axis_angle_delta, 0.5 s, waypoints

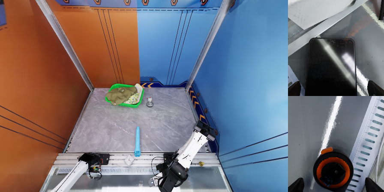R -108 -169 37, -7 28 -96, 95 32 3, 86. L -391 496 30, 37 45 -81, 80 -60 3, 91. Camera -128 -64 892, 65 0 -76, 0 -100 -1

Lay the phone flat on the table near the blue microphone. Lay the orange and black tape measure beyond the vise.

right position: -1.0 1.3 -2.0; rotation: 0.66 0.63 0.41 2.9; gripper: 8.6
left position: -0.4 0.1 -1.6; rotation: 0.16 0.99 -0.06 1.4; gripper: 9.2
